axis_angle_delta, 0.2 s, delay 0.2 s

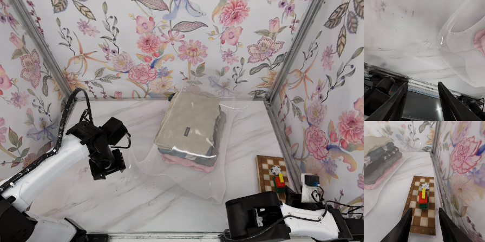R 151 -462 146, 88 -4 -47, -4 -100 2, 53. L 204 187 177, 3 3 -100, 43 -90 -1, 59. Camera -133 -67 876, 64 0 -77, 0 -100 -1

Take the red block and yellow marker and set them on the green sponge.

right position: 0.1 0.5 1.1; rotation: 0.49 -0.84 0.25 2.2; gripper: 5.4
left rotation: 0.32 -0.95 -0.01 0.1; gripper: 6.0
